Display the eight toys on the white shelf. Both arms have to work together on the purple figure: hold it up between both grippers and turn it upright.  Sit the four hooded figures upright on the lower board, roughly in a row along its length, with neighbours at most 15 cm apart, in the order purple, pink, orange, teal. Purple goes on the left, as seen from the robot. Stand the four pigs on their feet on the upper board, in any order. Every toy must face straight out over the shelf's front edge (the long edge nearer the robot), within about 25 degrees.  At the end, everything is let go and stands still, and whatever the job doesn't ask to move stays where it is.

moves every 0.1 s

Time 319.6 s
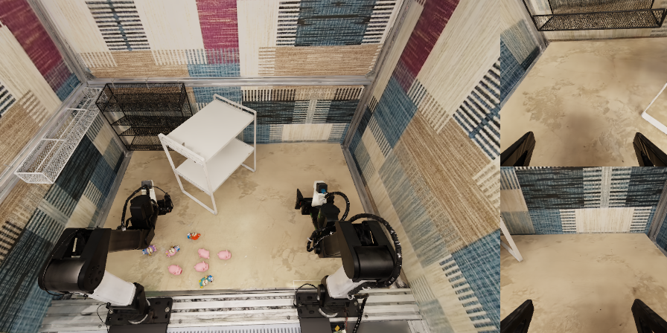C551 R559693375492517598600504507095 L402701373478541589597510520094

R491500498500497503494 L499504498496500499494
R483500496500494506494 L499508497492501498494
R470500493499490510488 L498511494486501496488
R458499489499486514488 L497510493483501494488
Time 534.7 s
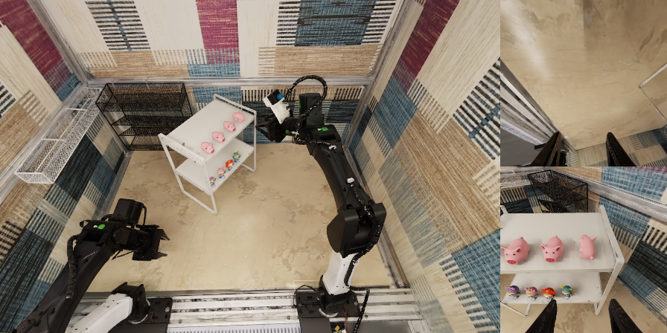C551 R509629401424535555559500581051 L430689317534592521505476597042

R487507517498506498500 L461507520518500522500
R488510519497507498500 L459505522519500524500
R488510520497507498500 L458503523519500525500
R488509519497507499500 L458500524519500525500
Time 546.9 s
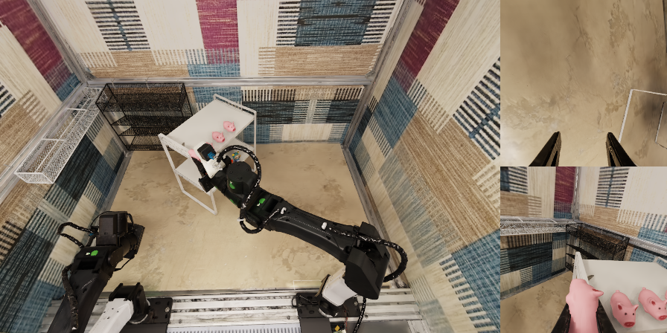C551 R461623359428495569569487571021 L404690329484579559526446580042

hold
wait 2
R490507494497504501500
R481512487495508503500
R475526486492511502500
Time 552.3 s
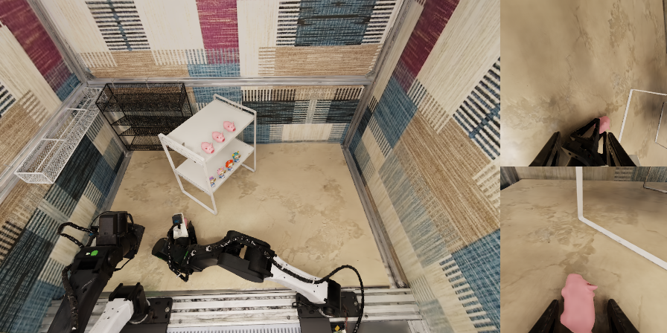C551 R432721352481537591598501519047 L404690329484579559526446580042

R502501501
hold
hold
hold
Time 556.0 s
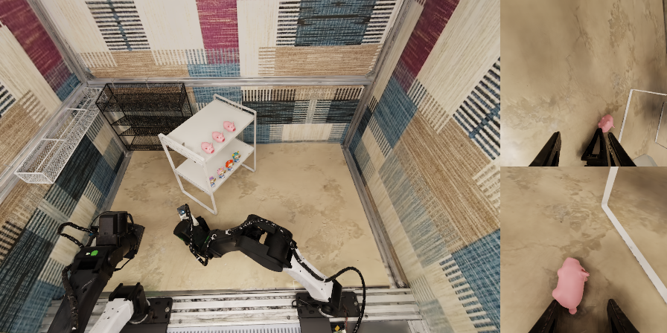C551 R438719353455556570582495557047 L404690329484579559526446580042

R493474501501497509500
R493476501501498508500
R494482501501498506500
R497493500501499503500
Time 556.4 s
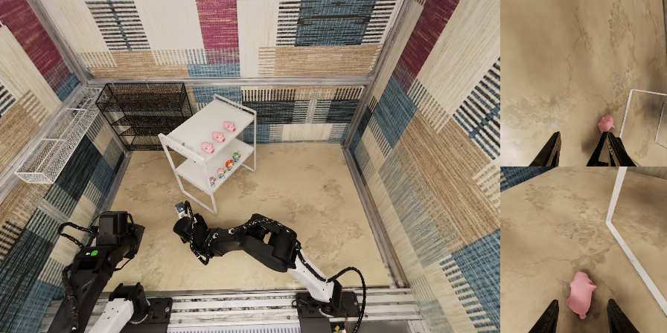C551 R435712353449551569581501559047 L404690329484579559526446580042

hold
R502506500
R502505500
R502504500
R502504500
R501504500
R501503501
R501503500
R501503501
R501503500
R501500501500496499500 L502504506500502503500
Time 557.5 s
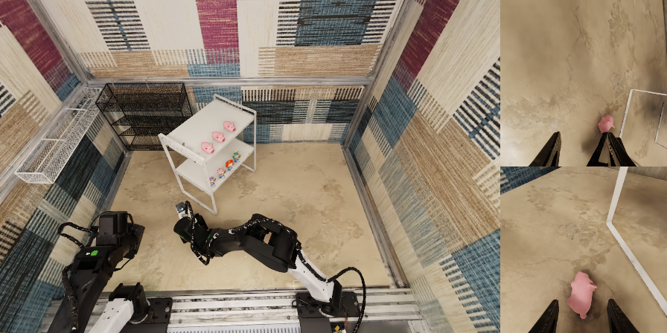C551 R435712353448550569580501560047 L404690329484579559526446580042

R502497501500492499500 L505508511501504506500
R503493501501487500500 L510515519501508512500
R502485499502484502500 L512522523502509517500
R500471497504479505500 L514527523502509521500
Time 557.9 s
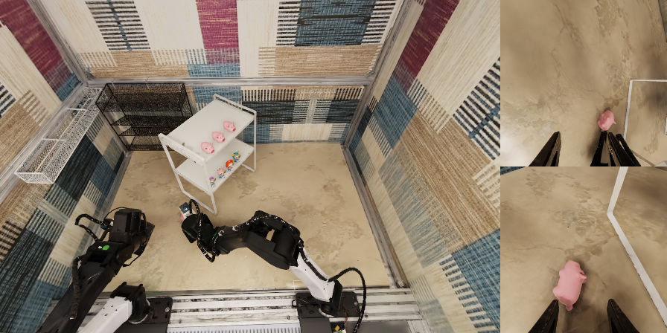C551 R439715354444554563574498567047 L410694334485578561541449576042

R497462494506476507500 L514526523505509523500
R497457492509473508500 L513521522507508524500
R498458490510472508500 L513519521508507525500
R500460486512471508500 L512516519509506524500
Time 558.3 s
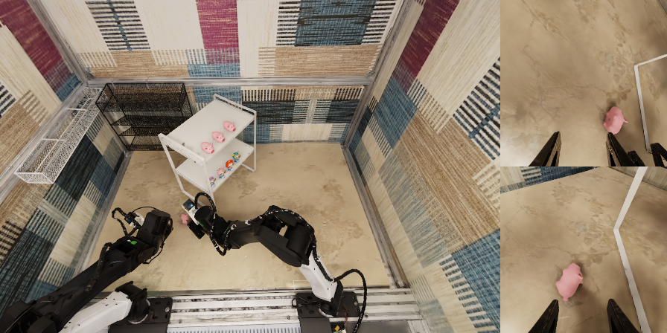C551 R443708354430549552558496581047 L419703340478574564562460568042

R502460484513471509500 L510515516510505522500
R505458483515471509500 L508513511510505521500
R506456483517472510500 L508510509511505520500
R509455482519473511500 L509509505509505520500
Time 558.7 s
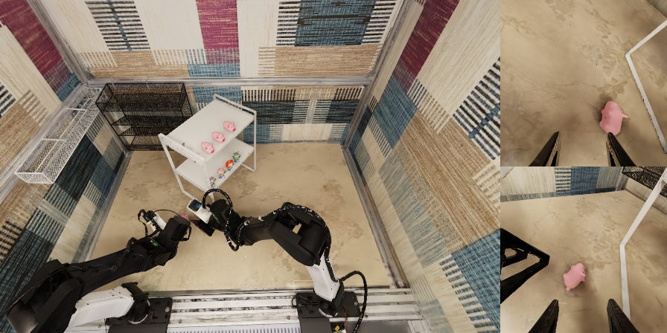C551 R447701351417540539538489592047 L426709343472565571575468558042

R511455481520473511500 L508508502508505519500
R515456481521474511500 L506507499508504518500
R517457481522475511500 L504506497507504518500
R520458480523476511500 L502506495506504517500
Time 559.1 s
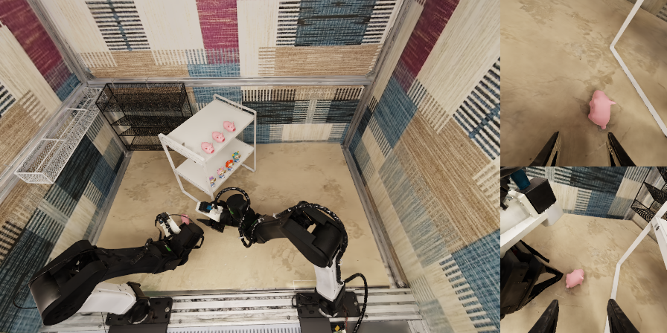C551 R455692349408528527520475595047 L432712344471557577584476549042

R521459478524477511500 L501506495506504517500
R523462477525478511500 L499506495505503516500
R524464476525479510500 L498506494505503516500
R526466476526480510500 L497505495505503515500
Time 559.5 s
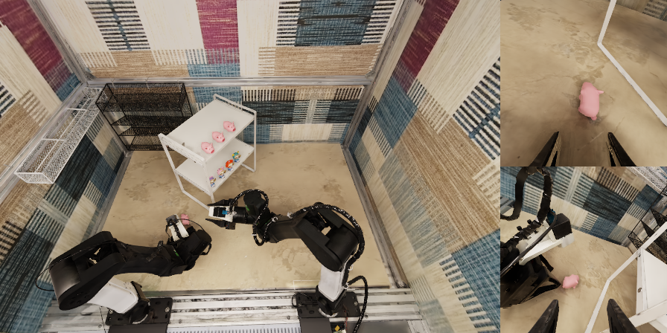C551 R463683346403516516507456589047 L437714343471550582589483542042

R526469476525481509500 L496505496505503515500
R518476479519485507500 L493504496503501513500
R515481479517486506500 L491504497503500512500
R514485481515488505500 L491503498503500510500
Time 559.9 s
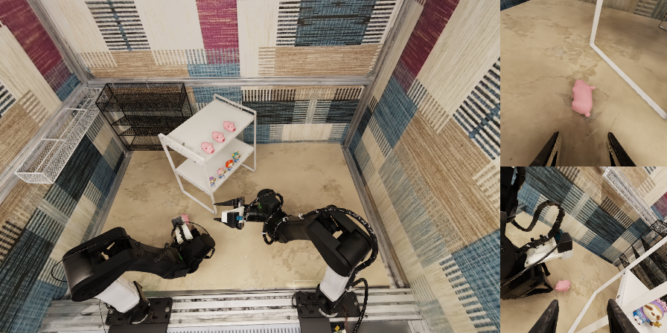C551 R470677342401508507501440580047 L439715343471546584592489538042

R515488482514489504500 L491505498503500510500
R513489485512491504500 L490505497502500510500
R511490487510492504500 L489504497501500509500
R509493487508493503500 L487504498501499508500
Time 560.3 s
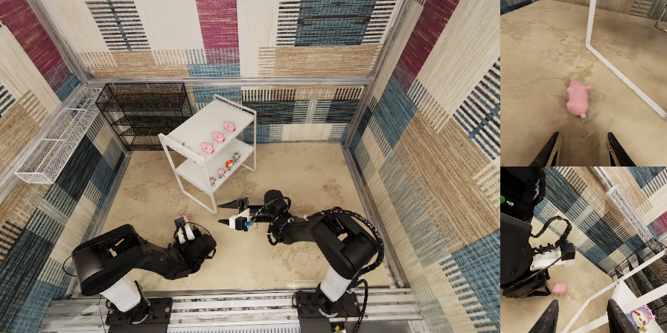C551 R474674339400503501499431572047 L440716344472543586593491535042

R508494488507494502500 L486504498501499508500
R508494489506494502500 L485505498501498508500
R508494489506494502500 L485505498500498508500
R507496490505495501500 L485504498500498507500
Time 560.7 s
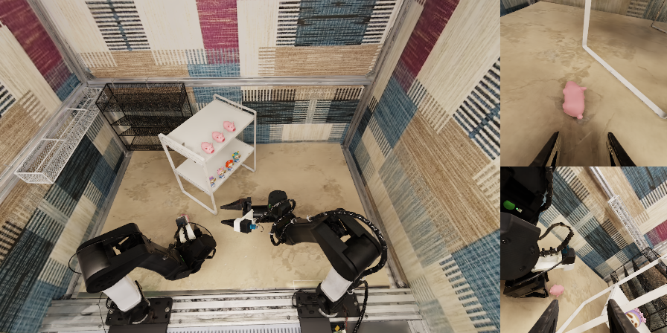C551 R477673338400501498498426567047 L440716345473542586594491534042

R505498491503496500500 L484504497500498507500
R502498493501496500500 L485505496500498507500
R501500495 L485505495499497507500
R501502496 L485505495499497507500
